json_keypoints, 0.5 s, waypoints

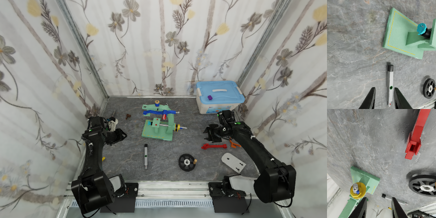R 267 -204 151, 28 41 -87, -94 -9 -34, 34. L 257 301 164, 44 -43 -79, 7 -86 51, 26. Camera -126 60 897, 63 0 -78, 0 -100 0
{"right": {"points": [232.8, -252.6, 255.7, 291.7, -201.6, 160.6, 241.4, -206.3, 142.1]}, "left": {"points": [204.5, 352.8, 258.6, 258.4, 281.3, 175.4, 255.1, 321.1, 152.0]}}

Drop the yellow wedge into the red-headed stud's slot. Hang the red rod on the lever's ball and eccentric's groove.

{"right": {"points": [250.6, -302.5, 221.2, 276.6, -253.9, 111.3, 222.7, -257.8, 110.1]}, "left": {"points": [211.9, 387.3, 245.8, 231.0, 327.7, 140.9, 234.5, 371.7, 126.8]}}
